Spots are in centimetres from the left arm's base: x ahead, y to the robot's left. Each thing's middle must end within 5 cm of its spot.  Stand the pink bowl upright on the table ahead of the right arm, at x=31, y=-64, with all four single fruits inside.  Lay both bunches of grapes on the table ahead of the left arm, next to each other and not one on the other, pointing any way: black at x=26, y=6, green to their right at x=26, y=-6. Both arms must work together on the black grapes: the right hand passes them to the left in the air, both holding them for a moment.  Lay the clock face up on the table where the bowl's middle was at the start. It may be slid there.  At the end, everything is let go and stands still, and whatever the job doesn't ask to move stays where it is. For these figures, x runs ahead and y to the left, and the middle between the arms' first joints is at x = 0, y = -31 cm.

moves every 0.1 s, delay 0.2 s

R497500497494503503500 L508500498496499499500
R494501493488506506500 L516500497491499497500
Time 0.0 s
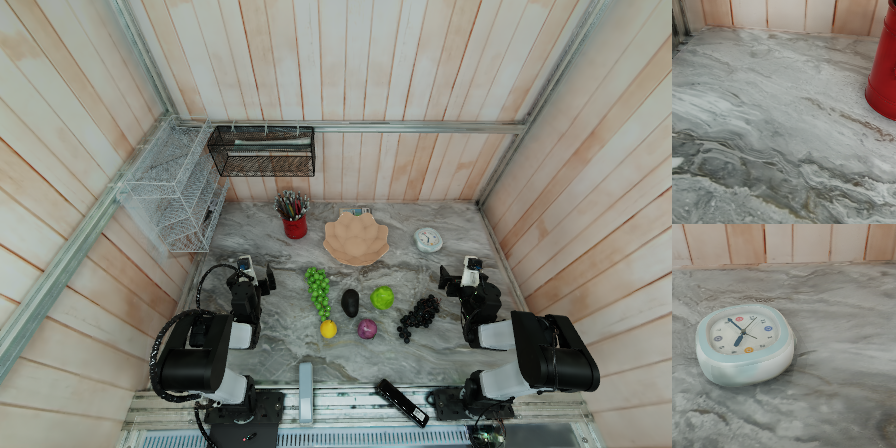C551 R599701368502525597600502498093 L433701365481526595598499520094

R492498491483509509500 L523497495487498496500
R493498491479511510500 L522494497486495495500
R496508488474514511500 L521499495483493495500
R497518482470515512500 L519508491479492496500
R497521479469515512500 L518510488478492496500
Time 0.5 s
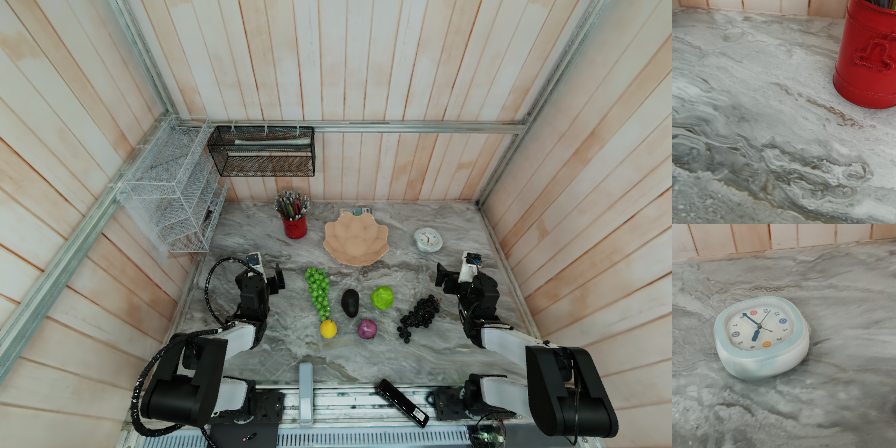C551 R594697367503538592599511492093 L444699365485537592598497518094

R498517477469515511500 L517508487478492496500
R497511477471515511500 L517505486479492496500
R496508477472515511500 L518503486479492497500
R495509476472515511500 L518504485479492497500
R495512475471515510500 L518506485479492498500
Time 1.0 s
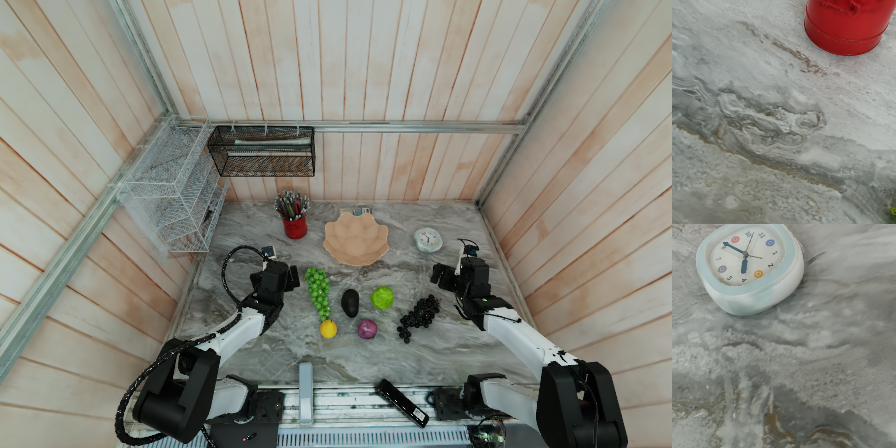C551 R591699363507567574595519474093 L455699363485558580597495522094

R494511474471515510500 L517509483478491498500
R493508474472514510500 L517507483478492498500
R492506474472513510500 L518505484479492498500
R490505473472513511500 L519504483479493498500
R488505473472512511500 L521505482478494497500
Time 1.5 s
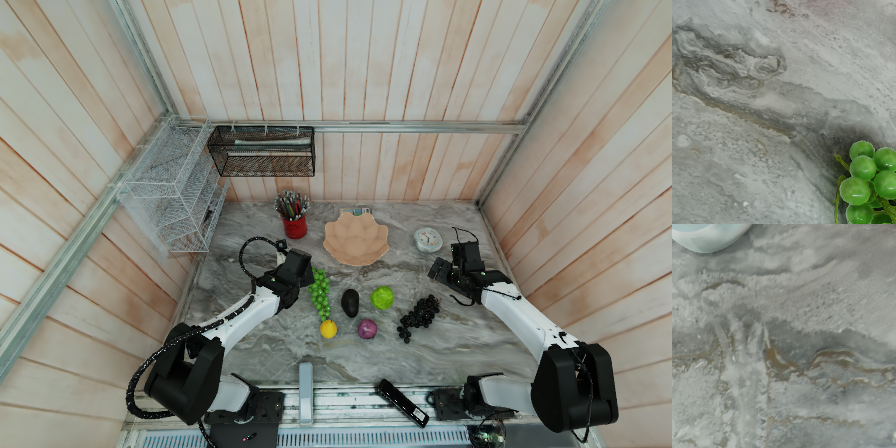C551 R588701358507587549586520453093 L466699361485576564596495528094

R487504471472512512500 L521505481478494497500
R487503471472512512500 L521505480477494497500
R488502470471512512500 L522505479477494497500
R492501474478509508500 L513505481482496498500
R492501474479508507500 L510504480483496499500
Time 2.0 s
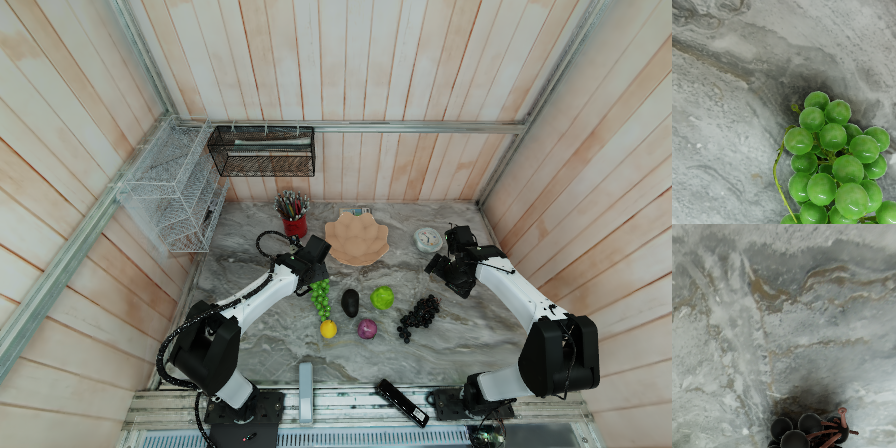C551 R583701354498598521577515438093 L477699359488588545594496533094

R494500475480508507500 L508503481484496500500
R495499479481508507500 L512501485485497499500
R497499482484507505500 L508502486488498500500
R498498481485506504500 L505502485488498501500
R497498482486505504500 L504501486489497501500
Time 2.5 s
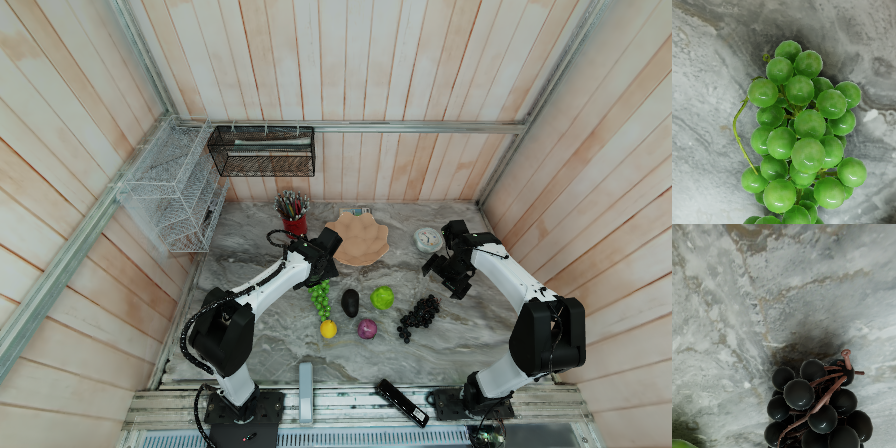C551 R580702350490599505570510430093 L484700356491594532593497536094

R498498483486505504500 L506500488490498501500
R498498483486505504500 L505501488490498501500
R498498483486505503500 L505501488490498501500
R498497483487505503500 L504501488490498501500
R499497484489504502500 L501501488491498501500
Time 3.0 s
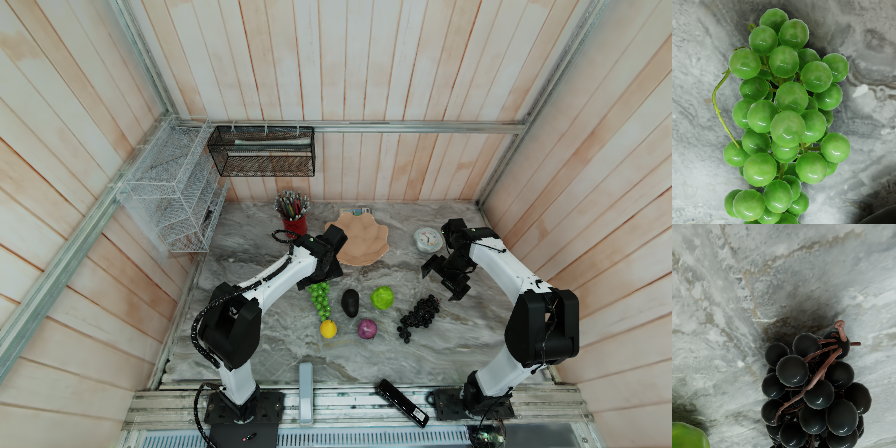C551 R579702349486599496567506426093 L487700355492596525593498538094

R501497485490503501500 L499501489493499502500
R502497487492502501500 L497501490494499502500
R502498488492502500500 L496501491495499503500
R502498489494501500500 L497501492495499503500
R501499491495501500500 L496501492496499503500
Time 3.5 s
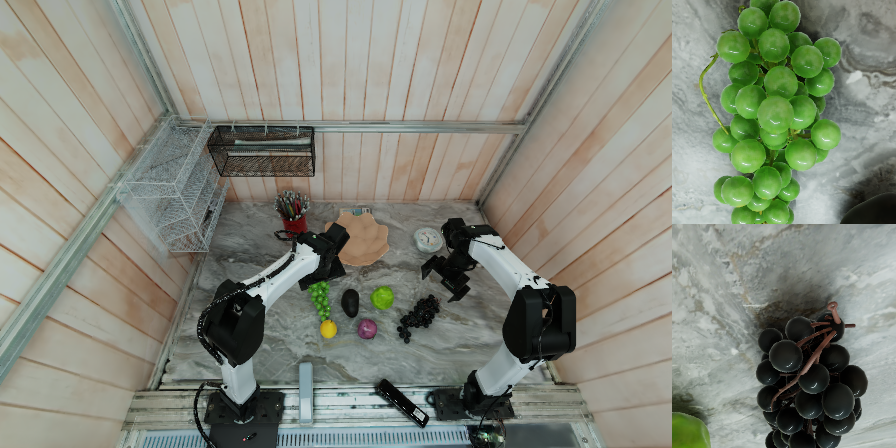C551 R579701347484598490565503424093 L488700354493597522592498539094

R500499494497500500500 L497501493496499502500
R500500497 L497500494497500502500
L498500497
hold
hold
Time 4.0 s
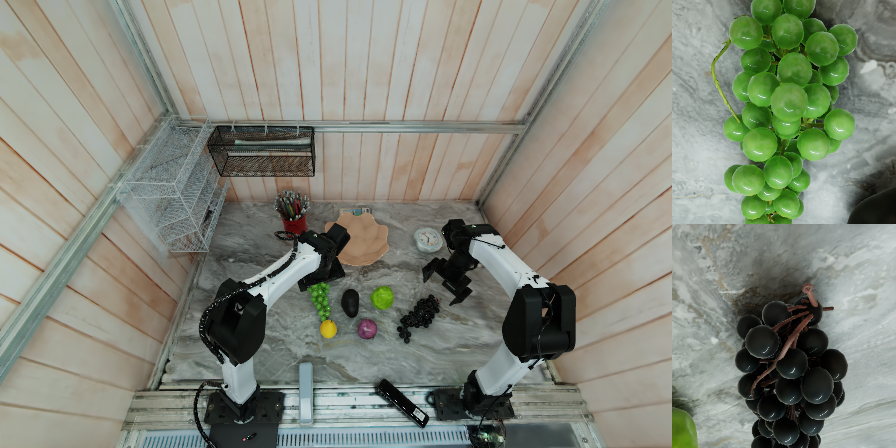C551 R579701344484598486565499424093 L488700353491598518592501539094

hold
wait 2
R501511502 L500511505
R502522503 L499521508501499499500
R502534502 L497533512
R502541500500499500500 L496541512
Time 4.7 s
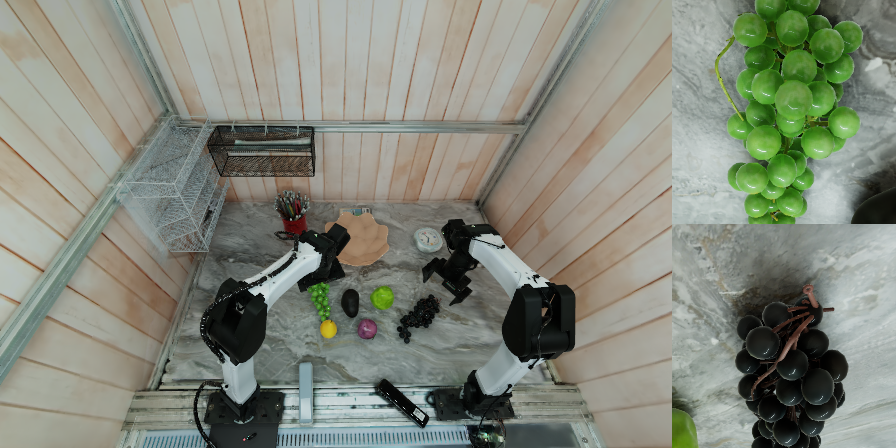C551 R579702345484598486564500424093 L488701353491598518592502539094

R501530502 L495531510
R499527503503498500500 L495528510
R498524503504498500500 L496524510
R497526500 L495526508
R497520500 L494522506
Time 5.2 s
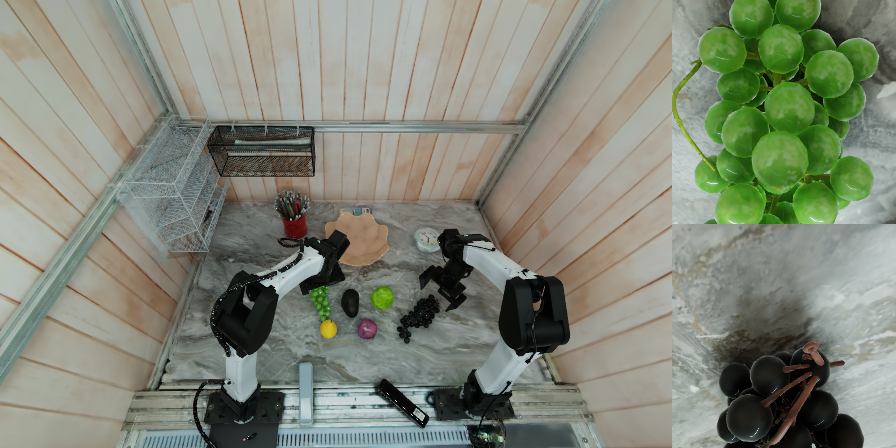C551 R579714344484598485564499423093 L488712356491598518592501540094

R497517501 L494519505
R497515500 L494516505
R497515497 L494516504
R497515496 L493517502
R497514497 L493516501
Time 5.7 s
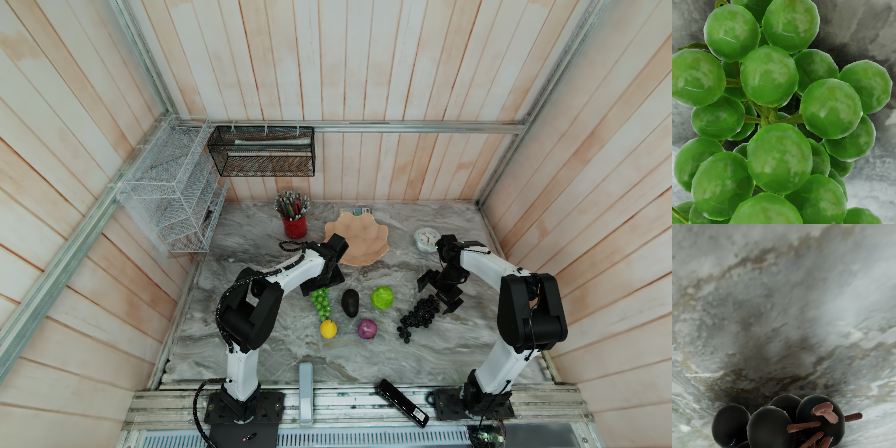C551 R579720345484598486564500423093 L488718358491598519592500540094

R496513497 L493516501
R496513496 L493515502
R496511496 L492513502
R497509496 L493511500
R497506497 L493508499
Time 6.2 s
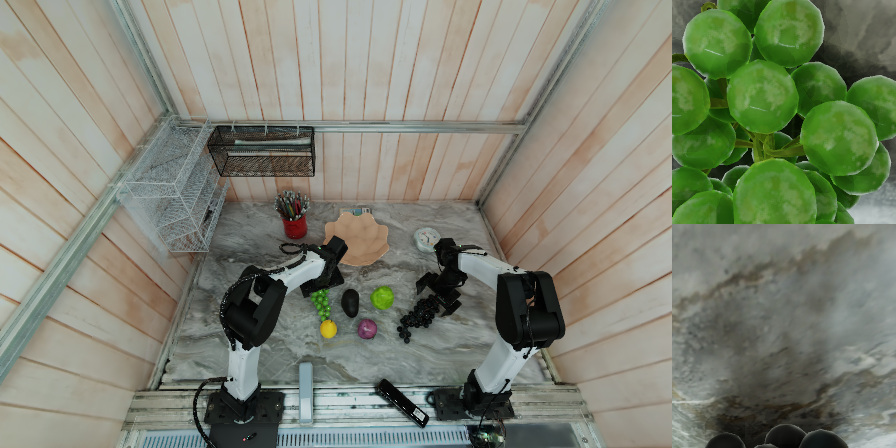C551 R578724344484598487565500424093 L488722358492598519592500540094

R497505496 L493507499
R498505495 L493507498
R498505495499499499460 L493507498499500501460
R498504496499500499460 L494506498499500501460
R499502498500500500460 L496503500500500500460
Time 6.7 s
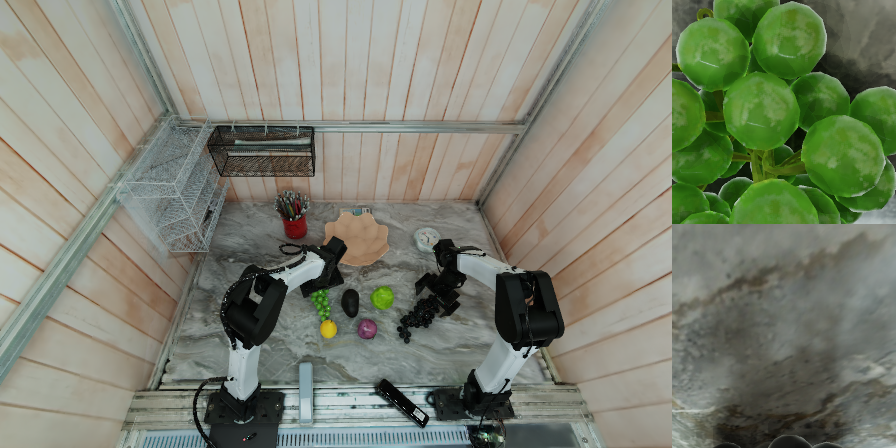C551 R578725344484598487565500424075 L487723358491598518592501540077

R500501499500500500460 L497503500500500501460
R500501499500500500460 L497503500500500501460
R500501499500500500460 L496502500500500501460
L497502500
L497503500
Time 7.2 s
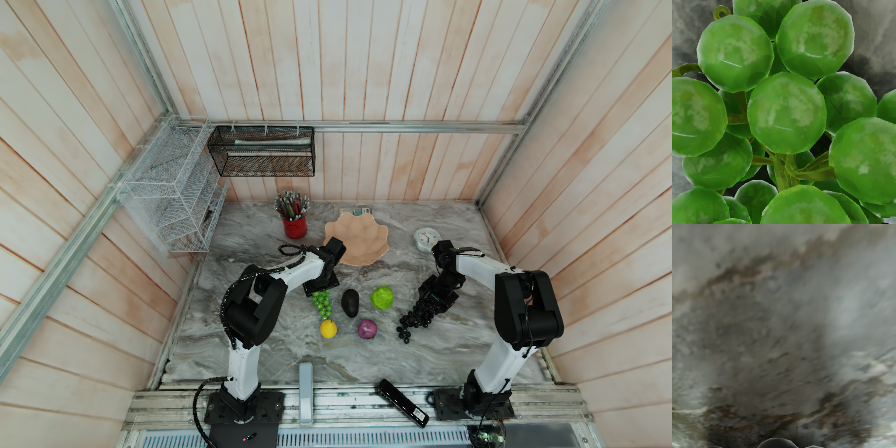C551 R578725344484598487565500424059 L487724358492598518592501540068

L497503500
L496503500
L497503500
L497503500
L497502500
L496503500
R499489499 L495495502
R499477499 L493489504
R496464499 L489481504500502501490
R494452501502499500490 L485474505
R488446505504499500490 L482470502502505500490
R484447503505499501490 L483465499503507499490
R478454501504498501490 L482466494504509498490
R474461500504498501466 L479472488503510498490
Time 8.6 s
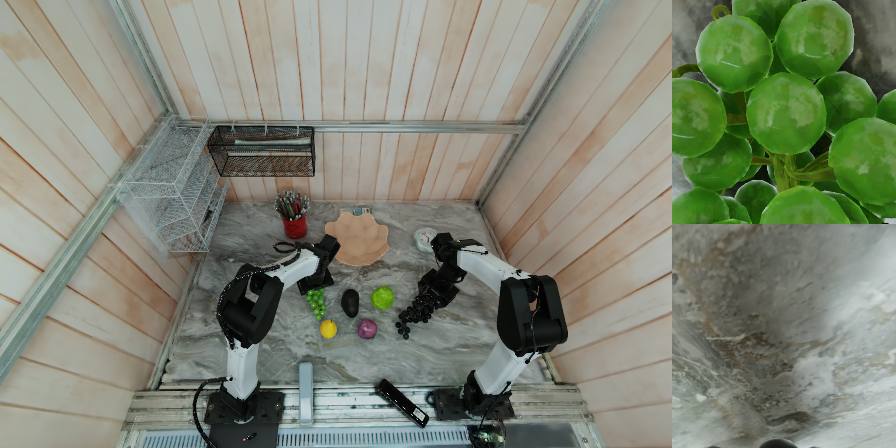C551 R574713345485598489566502425035 L481720359490598516593503537068

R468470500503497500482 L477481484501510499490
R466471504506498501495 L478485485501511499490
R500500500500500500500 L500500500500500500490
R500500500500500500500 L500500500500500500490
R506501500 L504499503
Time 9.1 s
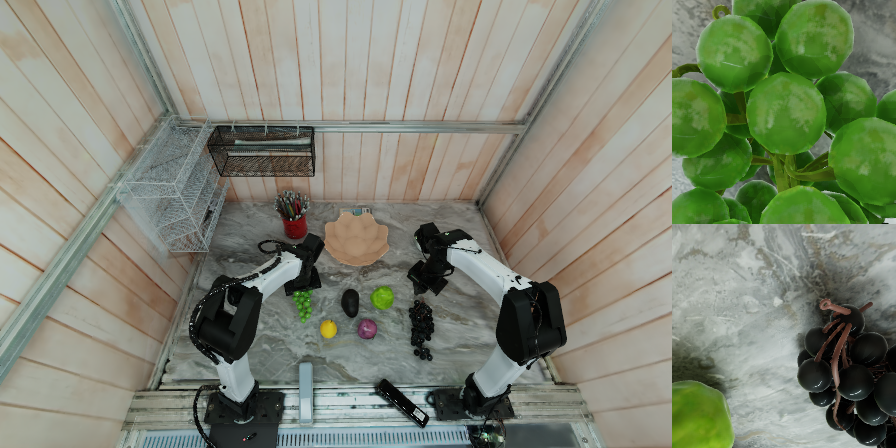C551 R561704345484598492571506430000 L472716353492598516596503529068

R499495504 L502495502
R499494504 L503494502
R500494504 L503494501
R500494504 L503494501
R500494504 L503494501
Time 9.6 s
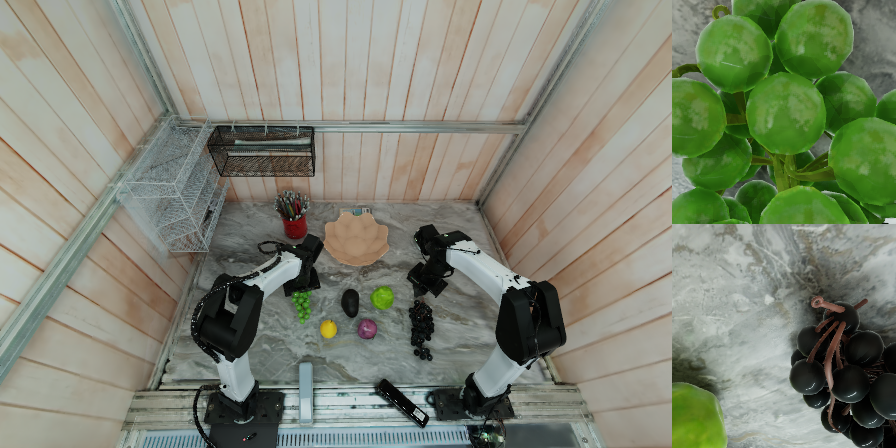C551 R563706344485598490570504428000 L472718354492599515595504530068

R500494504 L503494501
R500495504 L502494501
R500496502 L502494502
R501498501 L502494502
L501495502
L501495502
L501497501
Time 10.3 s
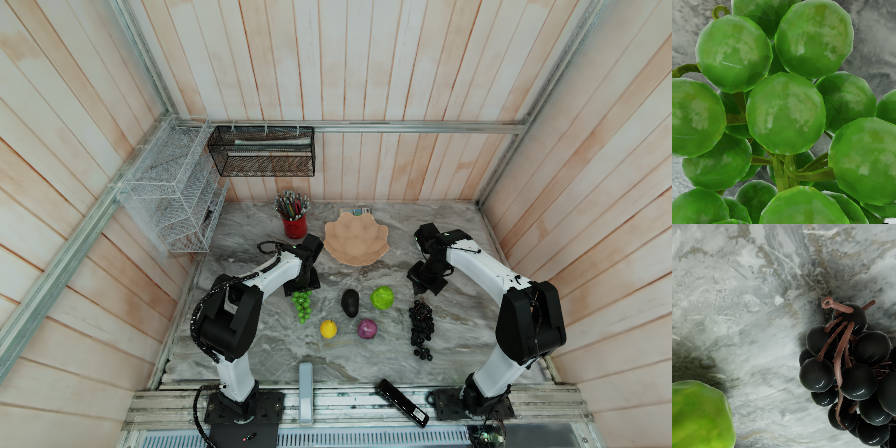C551 R563705345484598491570505429000 L472717354492598516595503530068

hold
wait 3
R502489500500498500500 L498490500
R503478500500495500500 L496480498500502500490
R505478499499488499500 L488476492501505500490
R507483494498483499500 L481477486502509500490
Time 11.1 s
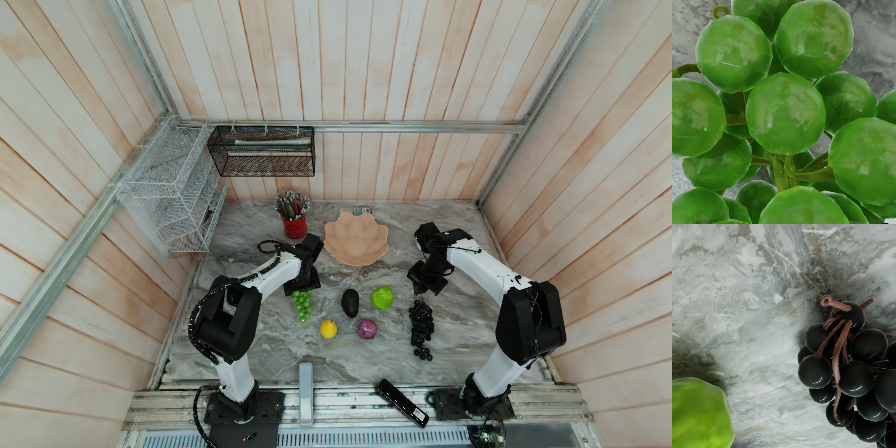C551 R563702346484598492571505430000 L473715354492598516595503530068

R510494489495479498500 L473490479501513500490
R511502488494477498500 L467504473498515501490
R511506490495476498500 L467516473497516501490
R510509491495475498500 L472520478498517500490
R508508493496482498500 L484516488500513499490
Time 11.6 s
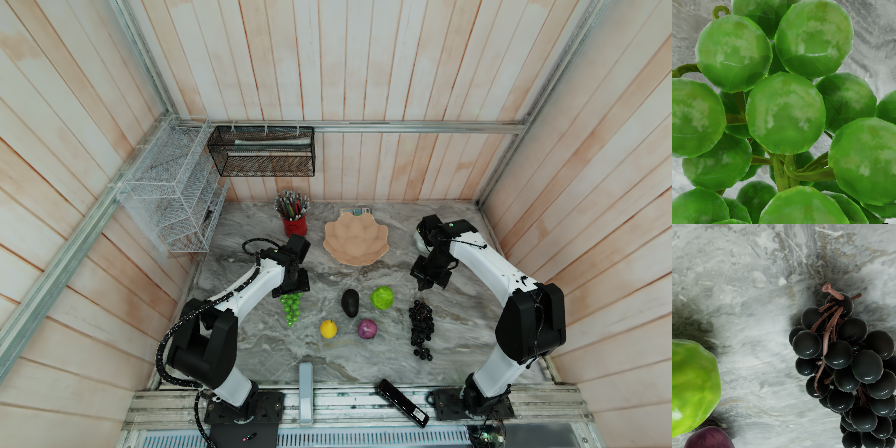C551 R565697345488598488586504449000 L463708346495598520598501519068

R507508494496483498500 L489517493501512499490
R507508495496485499500 L493519497501510499490
R506508495496485499500 L491522495501509499490
R505508495496489499500 L493517497501507499490
R505507495496491499540 L496515500501505498490
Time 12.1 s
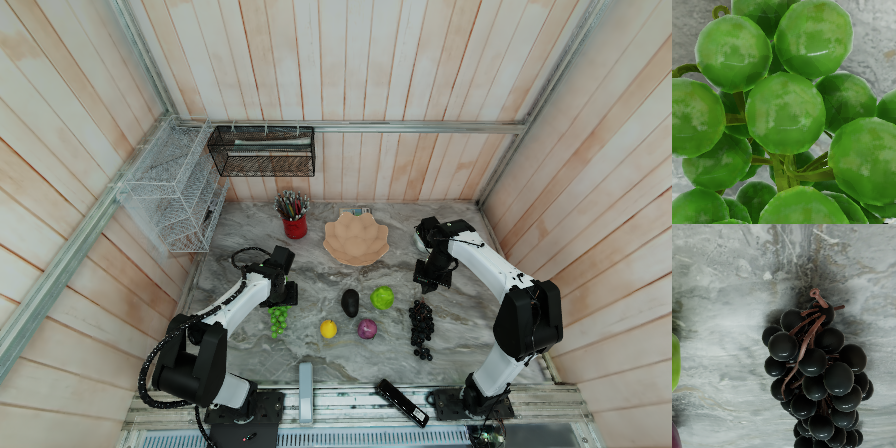C551 R567698343492598484595502470000 L458714341497598520600502508068

R504507495496492499540 L498514502501504498490
R504507495496492499540 L498515502501503499490
R504507495496493499540 L498517500
R504507495496493499540 L498517499
R504507495496494499526 L498518499
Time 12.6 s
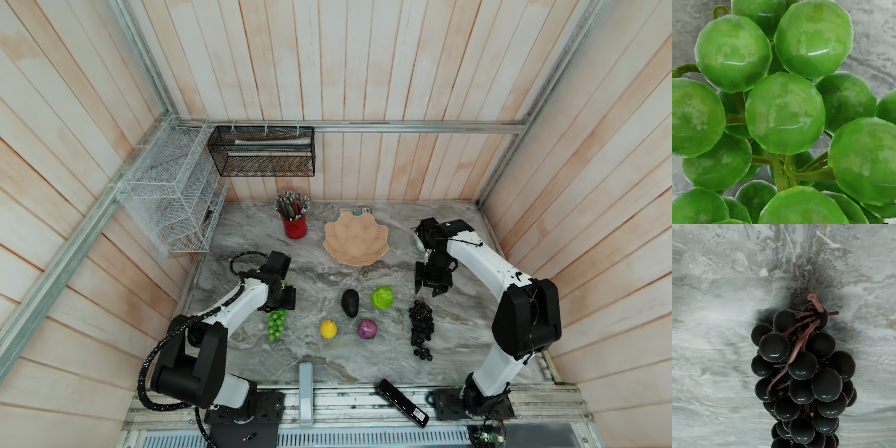C551 R568699343495598483598502480066 L457717341498597522600501504068

R504508495496494499510 L497519498
R503507495496496499500 L497517499
R503507495496498499500 L497515498497502500490
R502507495496499499500 L497513498497502500490
R502507495496500499500 L497512497497501500490
